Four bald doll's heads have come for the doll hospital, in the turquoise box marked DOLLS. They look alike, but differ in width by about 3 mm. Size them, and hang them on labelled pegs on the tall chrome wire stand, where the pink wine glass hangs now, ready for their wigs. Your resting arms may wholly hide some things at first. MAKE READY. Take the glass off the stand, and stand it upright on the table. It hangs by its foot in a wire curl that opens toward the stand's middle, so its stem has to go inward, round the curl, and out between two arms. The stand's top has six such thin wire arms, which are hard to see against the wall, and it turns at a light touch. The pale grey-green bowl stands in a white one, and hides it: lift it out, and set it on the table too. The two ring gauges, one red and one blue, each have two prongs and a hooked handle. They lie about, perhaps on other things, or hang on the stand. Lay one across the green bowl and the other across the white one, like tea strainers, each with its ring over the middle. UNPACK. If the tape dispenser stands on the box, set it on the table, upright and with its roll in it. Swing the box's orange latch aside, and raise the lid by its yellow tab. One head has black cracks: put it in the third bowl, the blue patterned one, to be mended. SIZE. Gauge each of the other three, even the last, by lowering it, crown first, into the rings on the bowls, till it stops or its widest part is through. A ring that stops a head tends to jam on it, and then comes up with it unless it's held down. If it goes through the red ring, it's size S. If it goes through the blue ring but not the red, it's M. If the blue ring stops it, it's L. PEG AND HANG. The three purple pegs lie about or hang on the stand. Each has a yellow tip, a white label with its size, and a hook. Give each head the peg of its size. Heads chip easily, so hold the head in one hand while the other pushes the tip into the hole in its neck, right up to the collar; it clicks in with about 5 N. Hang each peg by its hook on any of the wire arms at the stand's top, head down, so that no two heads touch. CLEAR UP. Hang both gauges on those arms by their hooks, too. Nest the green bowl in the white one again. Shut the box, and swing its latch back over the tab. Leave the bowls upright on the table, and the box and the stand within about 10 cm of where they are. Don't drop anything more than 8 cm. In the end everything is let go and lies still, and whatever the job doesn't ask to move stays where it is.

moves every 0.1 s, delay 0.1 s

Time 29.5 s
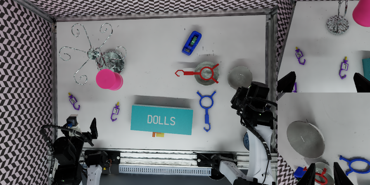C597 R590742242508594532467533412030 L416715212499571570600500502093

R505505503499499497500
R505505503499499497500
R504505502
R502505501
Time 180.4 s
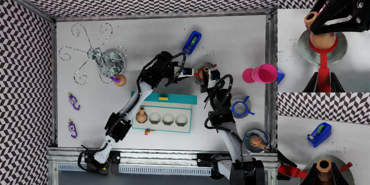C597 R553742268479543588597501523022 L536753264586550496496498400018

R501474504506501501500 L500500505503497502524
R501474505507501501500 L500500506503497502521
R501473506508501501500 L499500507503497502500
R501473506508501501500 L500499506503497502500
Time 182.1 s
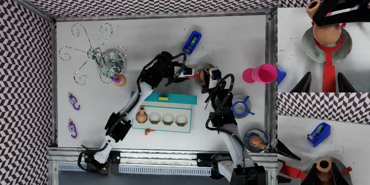C597 R554738268480543588597500522022 L535754265586552498498500400041

R499496501 L500498500
L500498500
R499503499 L500498500
R500504498 L501498500
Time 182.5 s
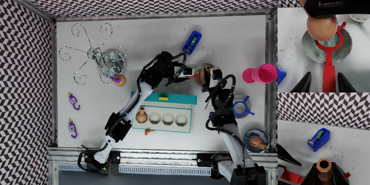C597 R554735269480539590597500522022 L535754265586552498498500400041

R500504498 L500498500
R500504498 L500498500
R500504498 L500498500
R500504498 L501498500
R500504498 L501498500
R500504498
R500504498
R500503498
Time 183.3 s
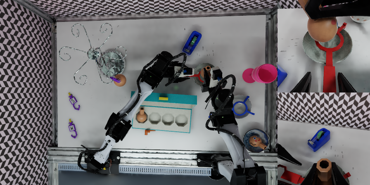C597 R554736269480540590597500522022 L536753265586551498498500400041

R500502499
hold
hold
R500495496496500500500 L487494501499498501500
R500490493493499499500 L474488503499497502500
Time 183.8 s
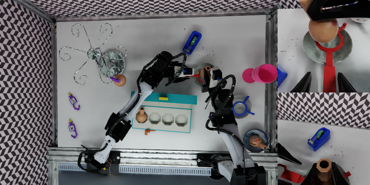C597 R554736269480540589598500522022 L536753265586551498498501400041

R501482486493498499500 L465469507500488503500
R502474483495497499500 L458454515501478504500
R510484465494496499500 L455440514502468503500
R516496449492495498500 L457429512503462501500
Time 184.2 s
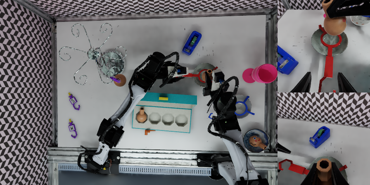C597 R555730264480544588598501522022 L526741266584553508509501400041

R521510432489494497500 L453431504502459497500
R521521422486493497500 L449435500502457494500
R519522419485491498500 L443448492500457491500
R516521419486489499500 L439455489500457489500
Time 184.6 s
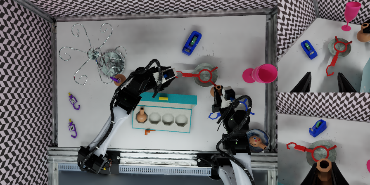C597 R564727244480547586598501522022 L510714263577549541544505410041

R514518423488488499500 L433473480497460490500
R512519425489487500500 L428487474495461492500
R513523439491489500500 L424508468491465498500
R513526452492491500500 L422522465487468502500
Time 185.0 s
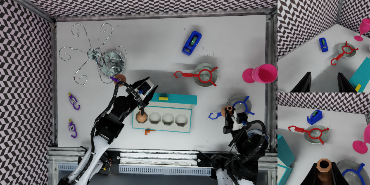C597 R576725223482550585598498521022 L490700251562542566573500431041

R508527468493492501500 L421535464484472506500
R507524479494494502500 L418544463481474509500
R501515489497495502500 L419547462480475510500
R498509496498497503500 L422547460480477510500
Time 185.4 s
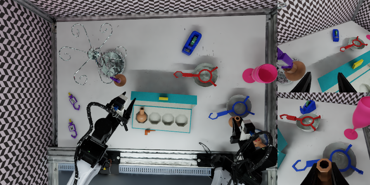C597 R585731213486554583598497518022 L466701237544548576587495452041

R493506498498496503500 L425545458480479510500
R493505499498496504500 L426544457480481510500
R493504499498496504500 L429542458480481509500
R493504499498496504500 L432541459481483508500
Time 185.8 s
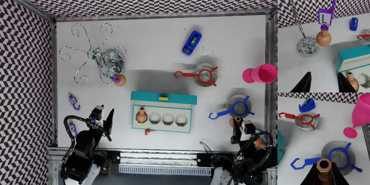C597 R585732212487554583598497518022 L442706224524559577596496473041

R493504499498496503500 L441537465483485507500
R493504499498496503500 L449533471484487506500
R494503499499497503500 L462527482488489504500
R495501499499497502500 L469522490491490502500
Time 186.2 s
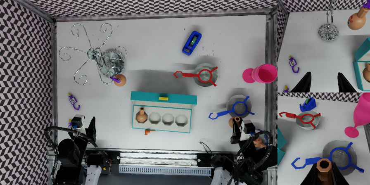C597 R585732212485555582598498519022 L422710214505566575600499495041

R496500499 L482518496493494501500
R498500500 L491517498494498501500
L498517500494500500500
R501498501 L499516500494500500500
